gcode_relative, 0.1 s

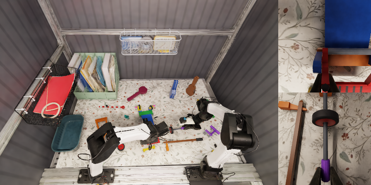R 262 -250 51, -9 52 -85, 99 15 -2, 13. L 192 10 43, 24 5 -97, 14 -99 -2, 8. Camera -107 67 894, 63 -1 -78, -2 -100 0

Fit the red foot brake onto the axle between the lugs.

T1 G91 G1 X0.0 Y0.0 Z0.0 A0.0 B0.0 C0.0 S0.0
T2 G91 G1 X0.2 Y-0.4 Z0.1 A0.0 B0.0 C0.0 S0.0
